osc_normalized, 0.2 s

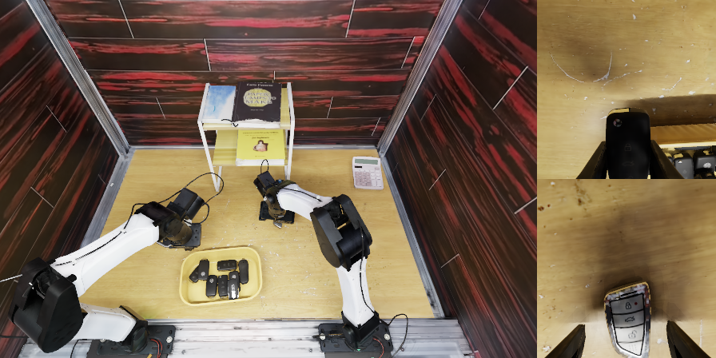R 382 -96 24, 26 -3 -96, -14 -99 -1, 75. L 253 182 107, 25 1 -97, 3 -100 0, 33. Camera -121 -53 891, 62 -1 -79, -1 -100 1

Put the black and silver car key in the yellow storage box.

[-0.003, -0.001, -0.002, 0.003, 0.003, 0.005, -0.67, 0.000, 0.000, 0.000, 0.000, 0.000, 0.000, 0.55]
